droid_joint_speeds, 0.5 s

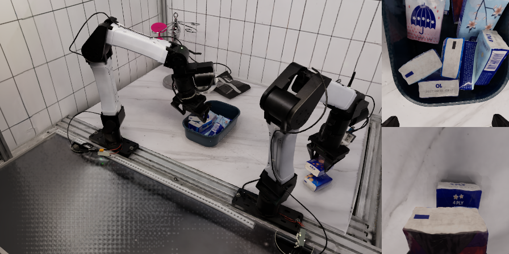R joints -27 80 53 -63 -3 2, 199 -397 80, 2 3 -100, -48 -88 -4, 42. L joints -65 88 69 -61 -14 -57, 165 46 128, 28 -7 -96, -13 -99 3, 88. Camera -589 -391 718, 69 41 -59, 52 -86 1

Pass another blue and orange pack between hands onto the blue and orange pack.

[0.00, 0.05, -0.10, 0.15, 0.02, 0.01, 0.61, 0.00, 0.01, 0.01, -0.01, 0.00, 0.01, 0.00]
